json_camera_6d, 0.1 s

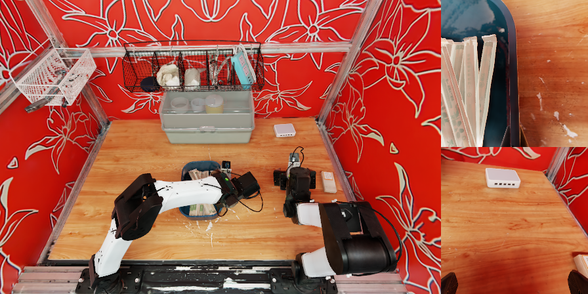R 289 95 855, 26 -41 87, 95 -2 -30, 97. L 4 172 850, -13 7 99, 99 8 12, 4. Camera 805, -2 -65 -76
{"right": {"position": [0.289, 0.095, 0.855], "rotation": [-0.138, -0.913, -0.384, 0.955, -0.019, -0.297], "gripper": 0.097}, "left": {"position": [0.004, 0.172, 0.850], "rotation": [0.073, -0.994, 0.083, 0.989, 0.083, 0.119], "gripper": 0.004}}

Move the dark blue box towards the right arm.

{"right": {"position": [0.289, 0.094, 0.855], "rotation": [-0.138, -0.913, -0.385, 0.955, -0.019, -0.297], "gripper": 0.097}, "left": {"position": [0.004, 0.173, 0.850], "rotation": [0.087, -0.992, 0.092, 0.988, 0.098, 0.120], "gripper": 0.000}}
